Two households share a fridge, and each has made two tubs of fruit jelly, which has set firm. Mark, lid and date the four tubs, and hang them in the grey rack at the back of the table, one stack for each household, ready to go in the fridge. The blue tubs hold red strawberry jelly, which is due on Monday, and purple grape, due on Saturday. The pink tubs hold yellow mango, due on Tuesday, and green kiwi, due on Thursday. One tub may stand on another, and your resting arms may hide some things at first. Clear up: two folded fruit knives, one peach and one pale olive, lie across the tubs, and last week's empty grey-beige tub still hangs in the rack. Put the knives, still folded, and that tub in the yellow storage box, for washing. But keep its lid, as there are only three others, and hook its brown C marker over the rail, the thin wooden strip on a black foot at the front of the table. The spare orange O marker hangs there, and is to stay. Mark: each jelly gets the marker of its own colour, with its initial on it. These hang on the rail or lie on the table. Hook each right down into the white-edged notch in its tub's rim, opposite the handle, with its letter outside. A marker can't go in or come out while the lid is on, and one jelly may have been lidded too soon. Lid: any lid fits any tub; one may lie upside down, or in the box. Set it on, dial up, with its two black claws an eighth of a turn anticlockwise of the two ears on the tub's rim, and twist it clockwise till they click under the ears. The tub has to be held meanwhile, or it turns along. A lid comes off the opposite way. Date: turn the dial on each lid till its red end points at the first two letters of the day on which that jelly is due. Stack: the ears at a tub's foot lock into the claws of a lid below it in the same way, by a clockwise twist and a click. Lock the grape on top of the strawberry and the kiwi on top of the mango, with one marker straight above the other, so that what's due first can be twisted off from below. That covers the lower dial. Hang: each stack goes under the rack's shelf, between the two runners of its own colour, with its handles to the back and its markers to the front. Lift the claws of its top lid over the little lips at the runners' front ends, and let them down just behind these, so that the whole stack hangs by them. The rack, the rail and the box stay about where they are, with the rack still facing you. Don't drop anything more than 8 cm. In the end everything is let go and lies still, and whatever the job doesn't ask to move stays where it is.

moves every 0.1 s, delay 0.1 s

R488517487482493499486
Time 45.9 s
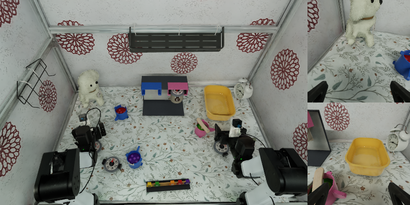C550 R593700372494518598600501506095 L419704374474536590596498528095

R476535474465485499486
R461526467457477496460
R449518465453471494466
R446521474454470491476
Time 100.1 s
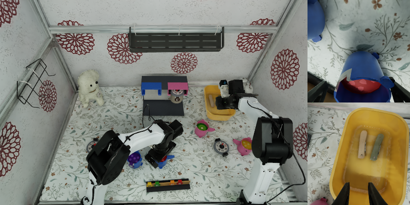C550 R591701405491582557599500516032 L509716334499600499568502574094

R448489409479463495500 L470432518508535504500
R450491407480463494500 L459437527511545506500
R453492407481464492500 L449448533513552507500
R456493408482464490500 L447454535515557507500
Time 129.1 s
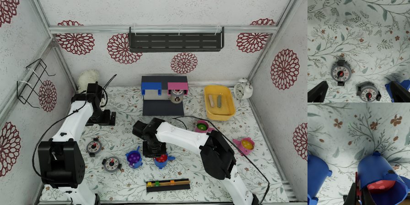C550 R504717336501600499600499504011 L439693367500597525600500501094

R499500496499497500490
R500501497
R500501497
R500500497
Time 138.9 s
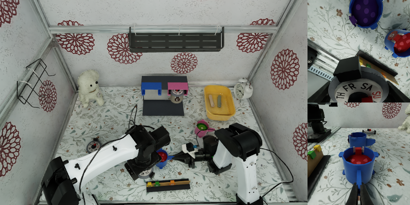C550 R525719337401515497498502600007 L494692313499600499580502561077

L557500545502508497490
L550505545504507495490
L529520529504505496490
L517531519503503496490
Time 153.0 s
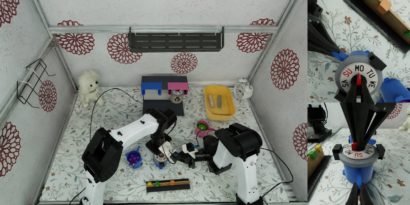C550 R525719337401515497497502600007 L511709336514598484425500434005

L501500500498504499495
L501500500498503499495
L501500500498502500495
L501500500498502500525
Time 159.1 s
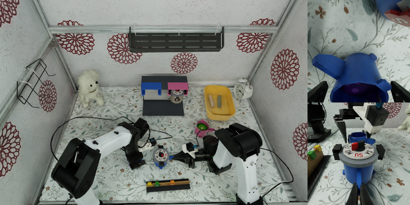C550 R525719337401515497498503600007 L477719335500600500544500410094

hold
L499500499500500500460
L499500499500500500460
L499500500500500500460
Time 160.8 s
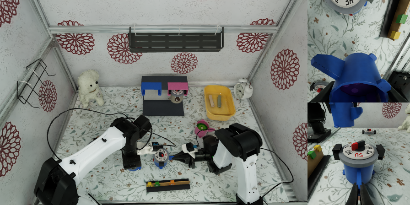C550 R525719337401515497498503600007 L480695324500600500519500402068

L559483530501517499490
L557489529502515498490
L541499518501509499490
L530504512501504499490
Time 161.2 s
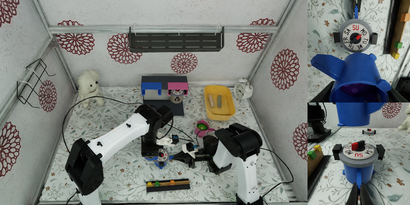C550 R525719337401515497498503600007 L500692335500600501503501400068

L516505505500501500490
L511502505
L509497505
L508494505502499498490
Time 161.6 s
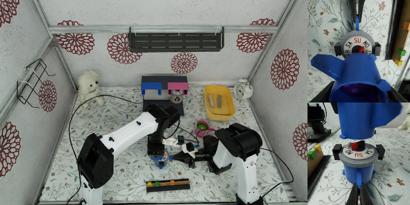C550 R525719337401515497498503600007 L504696336498600499500499400068

L507493504502499498490
L507493503
L506493503
L505493503
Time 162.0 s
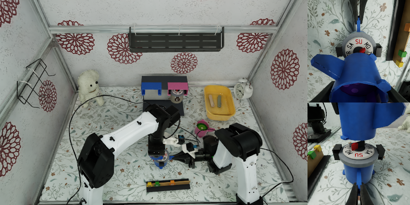C550 R525719337401515497498503600007 L504696337499600499501499400068

L504494502
L502497500
hold
hold
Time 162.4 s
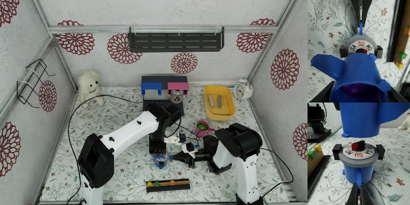C550 R525719337401515497498503600007 L506695338500600501501501400068

hold
hold
L507501498500501500490
L515502496499502500490
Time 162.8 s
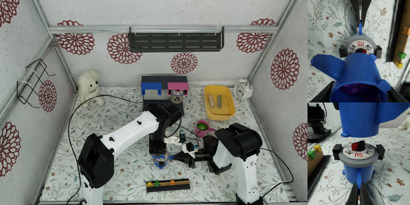C550 R525719337401515497498503600007 L506694337500600500501500400068

L516508496
L512514497
L505513499
L503511502
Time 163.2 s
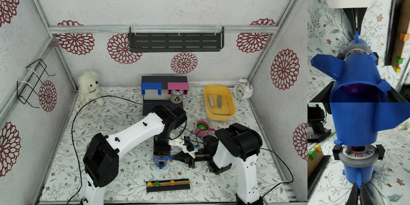C550 R525719337401515497498503600007 L510696336500600500498500400068

L501509501
L500508500
L499507500
L499507499
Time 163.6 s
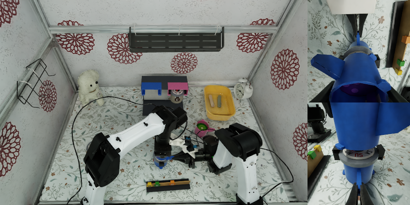C550 R525719337401515497498503600007 L511697337500600501499501400068

L499507499
L499506499
L500503500
hold
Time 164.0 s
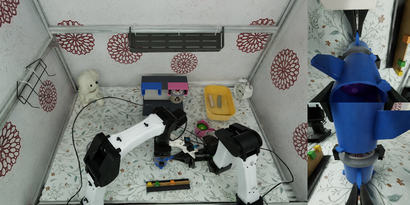C550 R525719337401515497498503600007 L511698336500600500499500400068

hold
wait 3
L498502500
L497503501
L497503501
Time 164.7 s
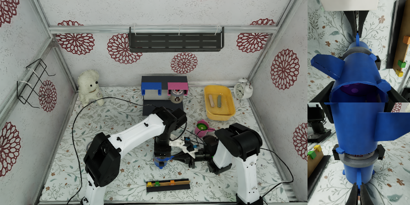C550 R525719337401515497498503600007 L511699336500600500499500400068

hold
hold
L501498500
L501498500
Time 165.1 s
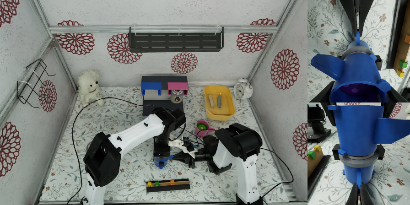C550 R525719337401515497498503600007 L510700337500600499500499400068

L501498500
L501498500
L501498500
L501498500
L500498500
L500498500
L500498500
hold
L501498500
hold
L502501501502501499490
L503504502
L502507500
L499509499501500500490
L499506499
hold
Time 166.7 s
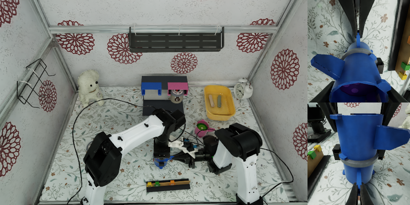C550 R525719337401515497498503600007 L510702337500600500499500400068

hold
hold
L500503500501511500490
L500505501501522501490
L500505501501534501490
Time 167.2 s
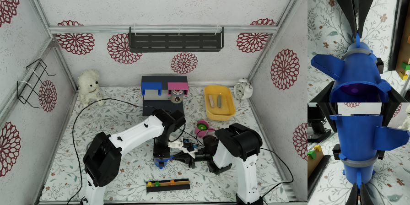C550 R525719337401515497497503600007 L510702337501600500495500400068

L499505501501541502490
L499503501501545501490
L499501501501546501490
L499501502501542501490
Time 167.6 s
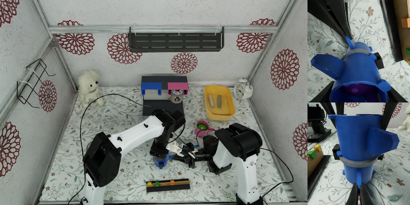C550 R525719337401515497497502600007 L511702336501600500460500408068

L500501501501538501490
L500501501501530501490
L501501501501524501490
L500501500500517501490
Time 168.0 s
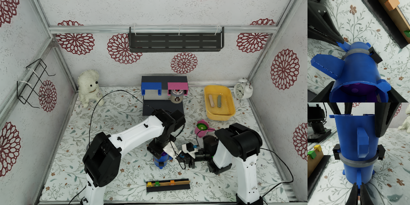C550 R525719337401515497497502600007 L511702336501600500432500427068

L500501500500512501490
L500501501500508501490
L500501500500508501490
L500501500500508501490
L500501500500508501490
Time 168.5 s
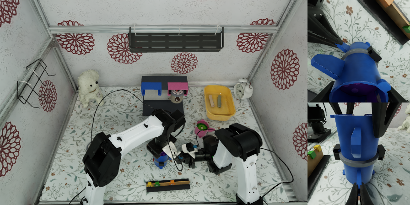C550 R525719337401515497498502600007 L511702337501600500428501431068

L499501500500507501490
L499501500500507501490
R500500498 L499501499499506501490
R500501497 L499501498499505501490
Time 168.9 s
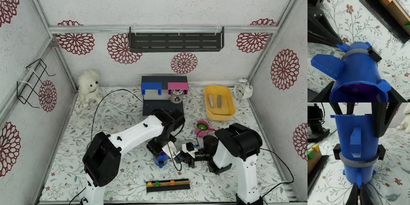C550 R525719338401515499499502600007 L511702337501600501426501433068

R500501497 L499501497499504501490
R500500497 L499501497499504501490
R500500497 L499501497499504501490
R500501497 L499501497499503501528
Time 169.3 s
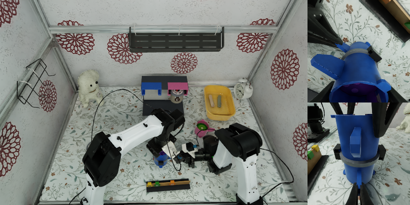C550 R525719338401515499499502600007 L511702338501600501425502434068

R500500497 L499501497499503501528
R500500497 L499501497499500501525
L499501501500491500500
R500501502 L500501503500487499500
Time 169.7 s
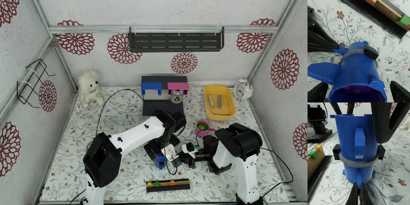C550 R525719337401515496496504600007 L511702335500600500416500446094

R500501502 L499501504500487499500
R500501502 L495488500498486502500
R500501502 L490476496497487504500
R500500502 L486458499499480501500
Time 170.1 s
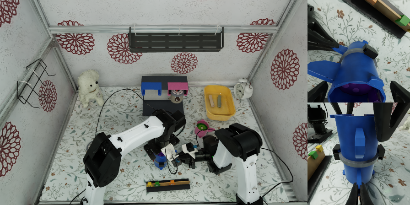C550 R525719337401515496496504600007 L511701336499600499418499443094

R500500503 L482447501501474498500
R500500502 L462455506501463498500
R500500502 L446462510502455497500
R500500502 L428474514503448497500
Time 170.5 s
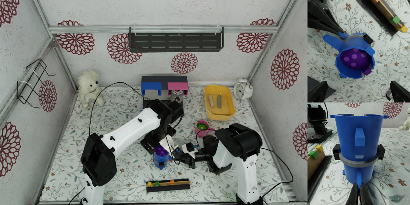C550 R525719337401515496496504600007 L505689339500600500431500428094

R500500502 L420487517503444497500
R500500502 L418499517502442498500
R500500502 L420505518503441497500
R500500502 L423511519505441497500
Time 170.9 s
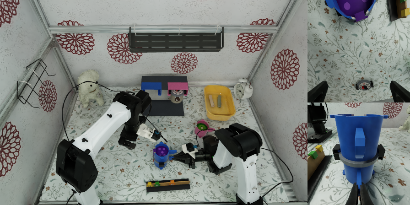C550 R525719337401515496497503600007 L477685344501600501477501403094

L424514520506442497500
L427523522506443498500
L427531525504443499500
L430536525505445499500
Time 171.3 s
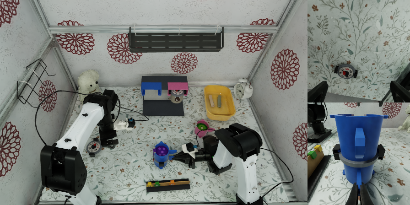C550 R525719337401515497497503600007 L450692348501600500532500405094

L431539527506446500500
L444546523505452500500
L455549520504457501500
L475544512503470501500
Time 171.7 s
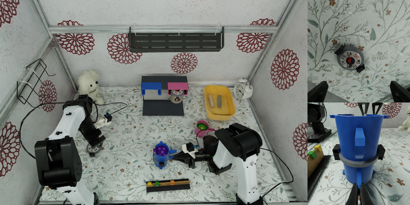C550 R525719337401515497497503600007 L428705351501600500573499432094

L489537507502479501500
L496523505502487502500
L497514506502490502500
L497507507502491502500
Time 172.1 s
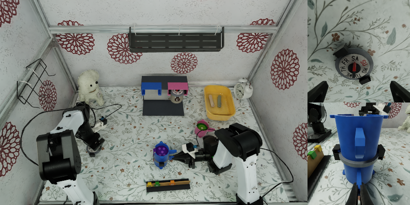C550 R525719337401515497497503600007 L425715351502600499582498443094

L497505504502492502500
L498504503501493502500
L498504502501493502500
L498504502501493502500
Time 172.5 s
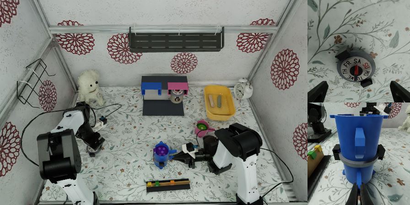C550 R525719337401515497497503600007 L424716352501600500583499444094

L498504502501493501500
L498503501500494501500
L499502501500495501500
L499501500500497501500
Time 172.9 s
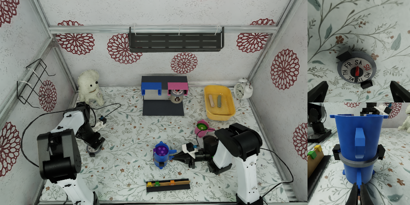C550 R525719337401515497497503600007 L424717353501600501585499448094

hold
hold
hold
hold
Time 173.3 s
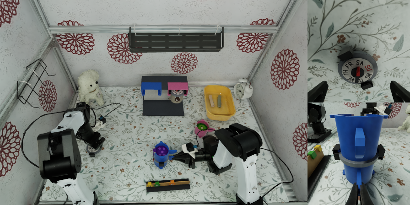C550 R525719337401515497497503600007 L424717353500600501587500450094

L497510504502501500500
L494519508504500500500
L495526506503501500500
L496527504501501500500
L498521502
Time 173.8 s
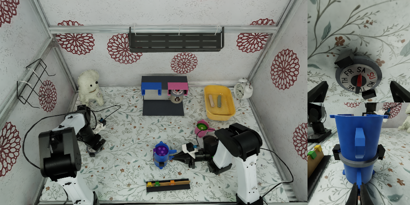C550 R525719337401515497497503600007 L423723352500600501587500451094

L499515500500501500500
L499508500
L499504502
L498502502
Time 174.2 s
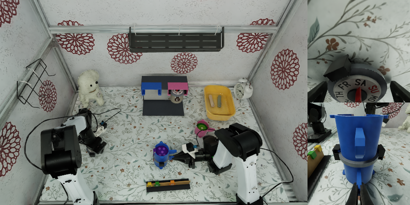C550 R525719337401515497497503600007 L423727352500600500587500451094

L499501501
hold
hold
L499501500500501500460
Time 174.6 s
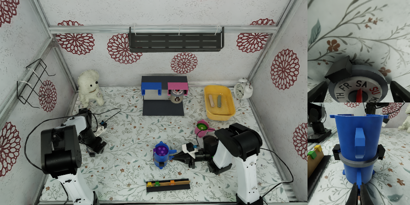C550 R525719337401515497497503600007 L423728352500600501587500451094

L499501500500501500460
L499500500500501500460
L499500500500501500460
L499500500500500500460
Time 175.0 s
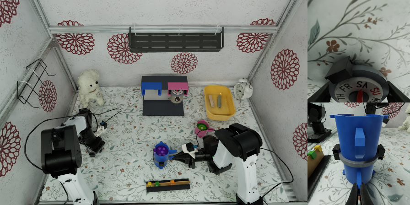C550 R525719337401515497497503600007 L423728352500600501587500450077

L504479496499498499490
L509459493498496499490
L525441487498491499490
L538427486500486500490
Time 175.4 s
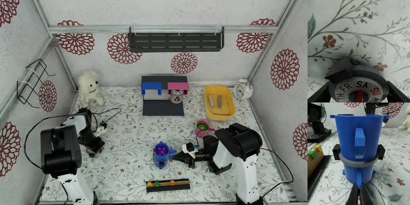C550 R525719337401515497497503600007 L424725351501600498587498451077

L556427479502482501490
L565434471500478500490
L569444464499474499490
L569449462499471499490
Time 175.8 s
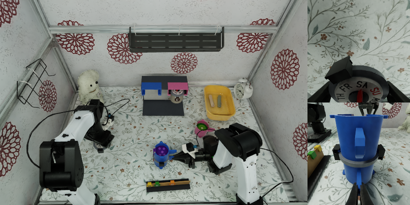C550 R525719337401515497497503600007 L441705347499600501592501460077

L569453463500470498490
L570455463501469498490
L571462464500468499490
L571469465498467500490
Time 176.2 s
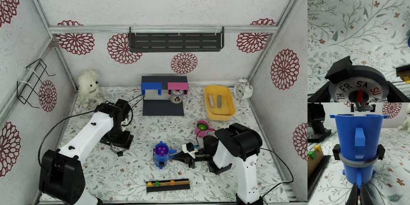C550 R525719337401515497497503600007 L465694338499600500597502478077

L571473466498467500490
L571477468497466500490
L571480471498467500490
L571481475499469499490
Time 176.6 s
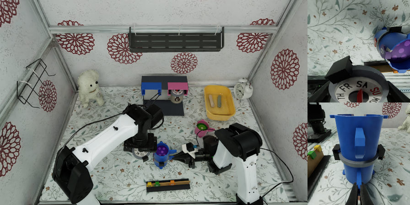C550 R525719337401515497497503600007 L491687328499600500600501499077

L559489487500472498490
L548497497500476498490
L523507510500480499490
L508512519500484500490
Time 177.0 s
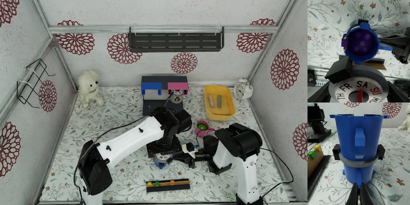C550 R525719337401515497497503600007 L511686326500600500598500520077

L498509516500490500490
L496506512500495500490
L498502504
hold
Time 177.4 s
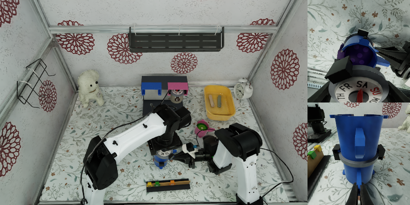C550 R525719337401515497497503600007 L512690331500600500596500529077

L500500498
L499499498
L499499498
L499499498
L499499498
L499499498
L499499498
L499499498
hold
L498498509501499499490
L497497520502499498490
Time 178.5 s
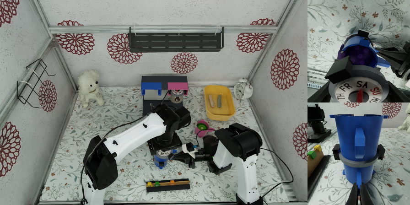C550 R525719337401515497497503600007 L511690331500600500596500529077

L497504519
L498511517501500499490
L500513509
L500515503500502500490
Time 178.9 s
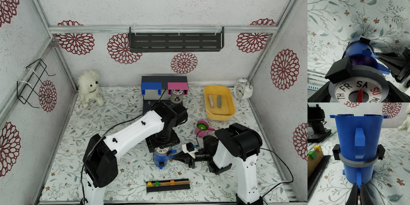C550 R525719337401515497497503600007 L510691334500600500595500531077

L501510504
L503504505
L504500506
L503501506
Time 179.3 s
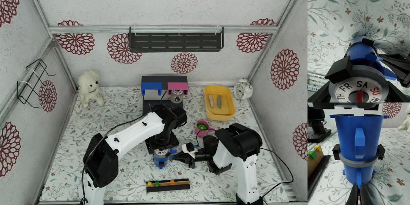C550 R525719337401515497497503600007 L509694334498600498595502531077

L503500505
L503500505
L502500504
L501500504
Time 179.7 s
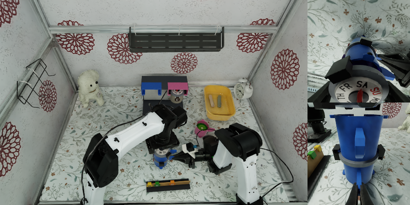C550 R525719337401515497497503600007 L509694334499600499595501530077

L501500503
hold
hold
hold
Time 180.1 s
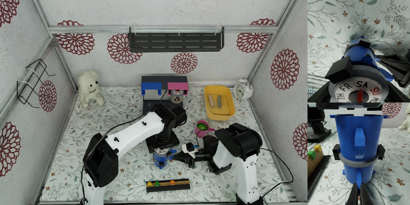C550 R525719337401515497497503600007 L510694335500600500595500530077

hold
hold
hold
L500500501
L499501502
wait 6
L500504500
L502507501501500500490
L501510499
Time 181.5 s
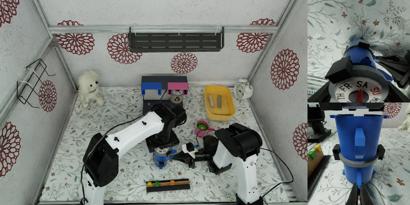C550 R525719337401515497497503600007 L510695336501600500595499530077

L499511498499500501490
L499507498
L500502499
L500502499
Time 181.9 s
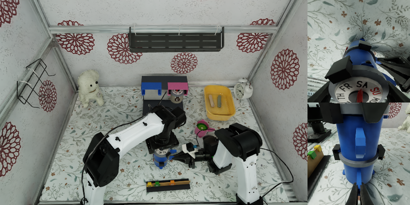C550 R525719337401515497497503600007 L510697336500600500595500530077

L500502499
L500502499
L500502499
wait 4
L500502499500511500490
L500503499501522500490
L500503499501534500490
L500503500501541501490
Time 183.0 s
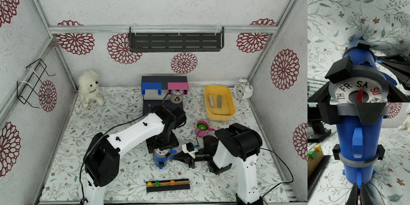C550 R525719337401515497497503600007 L510698335500600499598500520077

L500502500501545500490
L500502500501546500490
L500502500501543500490
L500501500501539500490
